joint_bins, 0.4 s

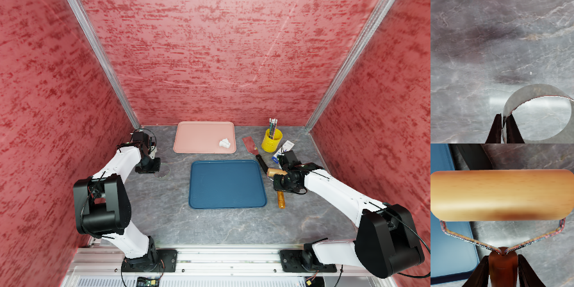R joints 15 83 52 -46 4 23, 277 -247 79, 23 -4 -97, -15 -99 0, 28. L joints 9 99 71 -49 1 7, 354 353 91, 22 2 -98, 4 -100 -1, 4. Camera -52 59 797, 63 -1 -77, 0 -100 1

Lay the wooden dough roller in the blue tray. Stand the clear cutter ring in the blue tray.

144 135 137 128 118 87 0 93 118 120 126 127 126 0
